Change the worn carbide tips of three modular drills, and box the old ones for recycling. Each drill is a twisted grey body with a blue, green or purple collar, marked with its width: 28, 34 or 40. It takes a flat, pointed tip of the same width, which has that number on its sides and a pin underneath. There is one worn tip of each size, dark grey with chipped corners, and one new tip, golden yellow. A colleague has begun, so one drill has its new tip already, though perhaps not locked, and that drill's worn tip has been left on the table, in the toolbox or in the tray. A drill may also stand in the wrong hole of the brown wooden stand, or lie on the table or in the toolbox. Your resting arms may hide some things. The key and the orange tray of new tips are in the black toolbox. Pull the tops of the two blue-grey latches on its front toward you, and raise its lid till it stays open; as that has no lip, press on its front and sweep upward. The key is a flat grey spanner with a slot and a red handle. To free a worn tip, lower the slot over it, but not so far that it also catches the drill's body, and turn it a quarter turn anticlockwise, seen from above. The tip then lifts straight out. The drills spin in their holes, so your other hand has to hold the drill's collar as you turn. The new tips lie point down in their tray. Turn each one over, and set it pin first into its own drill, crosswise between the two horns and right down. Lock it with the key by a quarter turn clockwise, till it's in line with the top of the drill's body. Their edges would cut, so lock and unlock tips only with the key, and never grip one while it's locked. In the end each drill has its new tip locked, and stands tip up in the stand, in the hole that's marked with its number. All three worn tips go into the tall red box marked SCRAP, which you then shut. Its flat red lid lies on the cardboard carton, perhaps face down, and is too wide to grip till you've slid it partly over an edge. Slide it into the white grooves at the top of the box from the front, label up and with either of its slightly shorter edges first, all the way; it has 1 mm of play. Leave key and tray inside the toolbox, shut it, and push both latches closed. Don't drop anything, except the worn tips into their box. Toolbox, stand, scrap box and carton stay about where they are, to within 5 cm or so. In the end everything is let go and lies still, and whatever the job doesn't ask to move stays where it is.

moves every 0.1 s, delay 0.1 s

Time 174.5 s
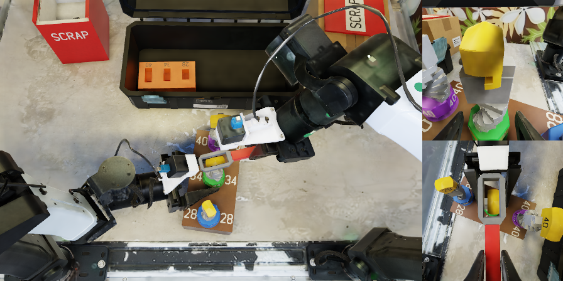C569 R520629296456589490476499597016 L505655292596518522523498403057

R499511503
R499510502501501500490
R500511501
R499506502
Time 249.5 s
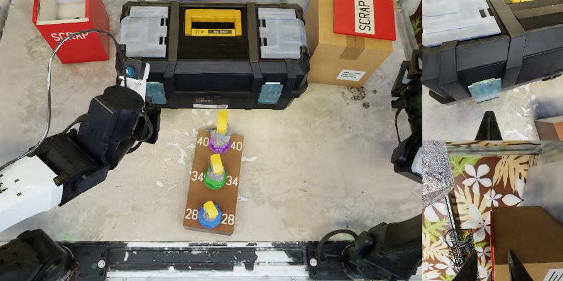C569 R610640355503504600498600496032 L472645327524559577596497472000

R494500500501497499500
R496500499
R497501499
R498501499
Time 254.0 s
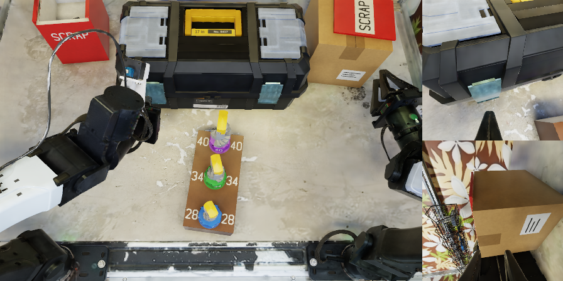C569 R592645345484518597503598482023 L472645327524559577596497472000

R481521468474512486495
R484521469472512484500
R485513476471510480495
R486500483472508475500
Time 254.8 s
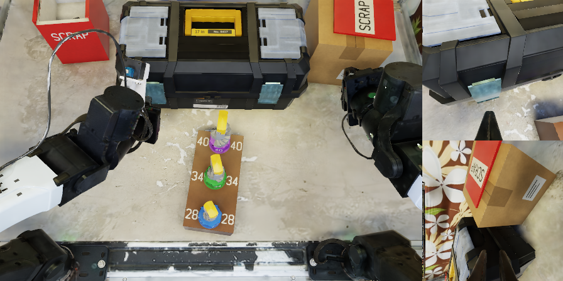C569 R571632341503553585536578449012 L472645327524559577596497472000

R504495536471495465500
R507491540473493465500
R511496545474491465495
R512501546474490465495
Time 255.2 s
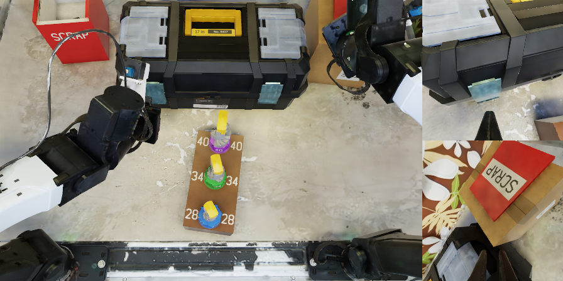C569 R568627360518569570559549436009 L472645327524559577596497472000

R513507547475489466493
R513509549477490468500
R512509537482492475500
R511508525487494481500
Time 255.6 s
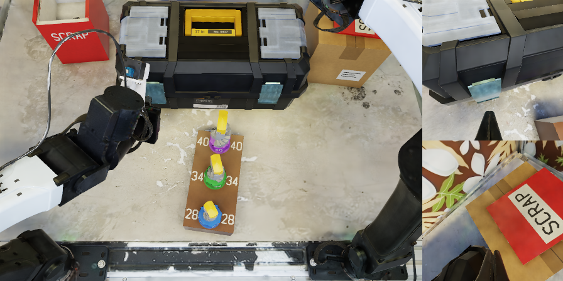C569 R568627381532574559576518437000 L472645327524559577596497472000

R510505516490496486500
R509500519494497488500
R509509513496499491500
R509522502496500494500
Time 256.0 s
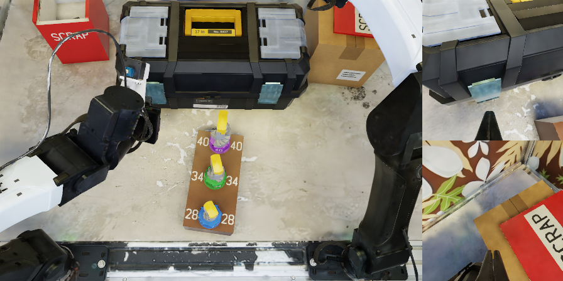C569 R567628391538573557580505440000 L472645327524559577596497472000

R509521496496501496500
R508512497498501497500
R507498501
R507496501
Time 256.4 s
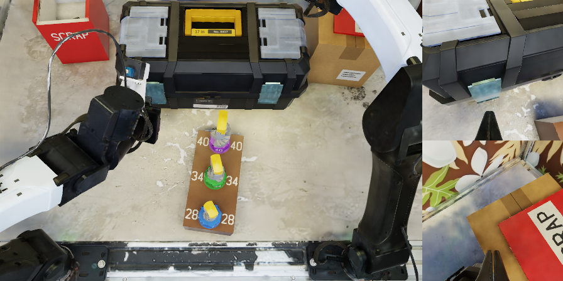C569 R568635390540574554581500441000 L472645327524559577596497472000

R507497499
R507497499
R507498499
R506498499
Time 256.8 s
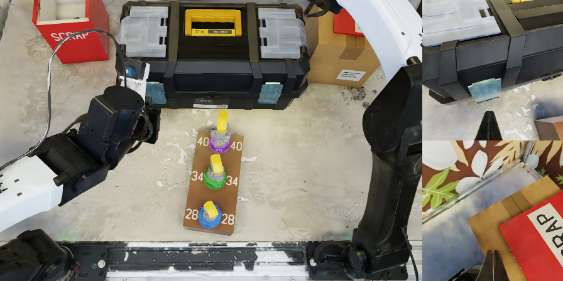C569 R569634391541574554580499441000 L472645327524559577596497472000

R504498499
R501497499
R499497499
R499497499
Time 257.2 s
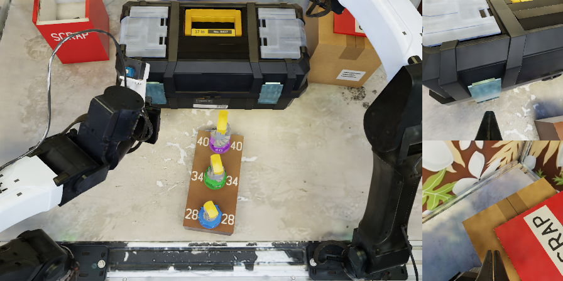C569 R570635391542573554580498440000 L472645327524559577596497472000

R499497499
R499497499
R499497499
R499497499
R499497499
R499496500
R499497500
hold
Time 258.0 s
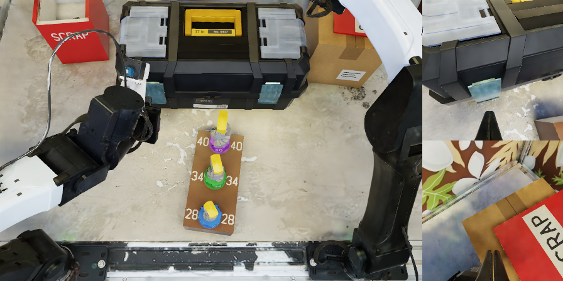C569 R570634390542573554580498440000 L472645327524559577596497472000

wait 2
R500505502501500501500
R500510504502500501500
R501515501
R503517498499500500500
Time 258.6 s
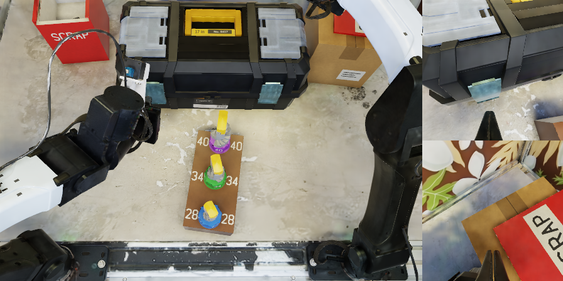C569 R570636390542573554580499440000 L472645327524559577596497472000

R502510499
R502503502
R506501500
R509501499501500500500
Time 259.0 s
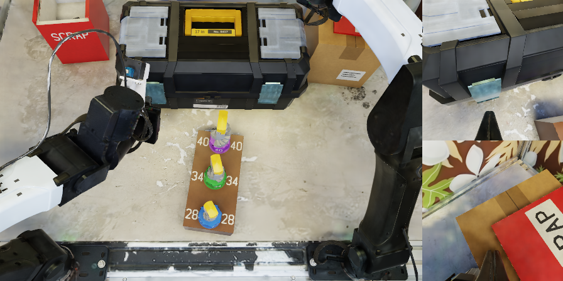C569 R570639390542573554580498440000 L472645327524559577596497472000

R515501496
R518500494
R521500493
R521501491
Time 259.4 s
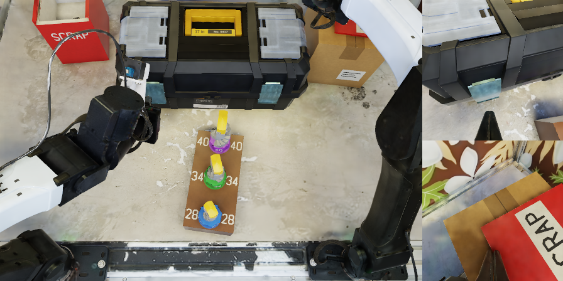C569 R575638388543572554579498439000 L472645327524559577596497472000

R518504491
R514506493
R507507498498498502500
R501506501498498502500
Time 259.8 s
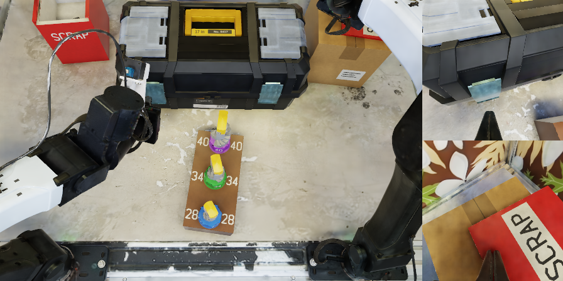C569 R581637384544572554579498438000 L472645327524559577596497472000

R497504499496498502500
R495501497494498501500
R494486501497498502500
R493474506500498503500
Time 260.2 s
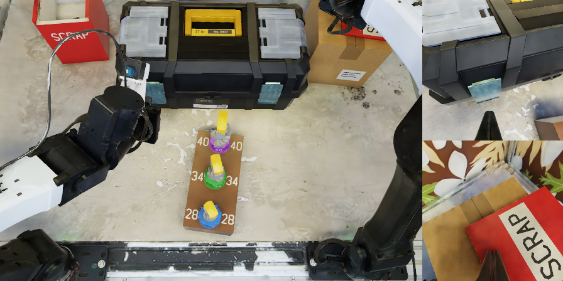C569 R582636384544572553579497439000 L472645327524559577596497472000

R489478501508499510514
R485489494513499516507
R483500477516498522506
R481496471520499526500
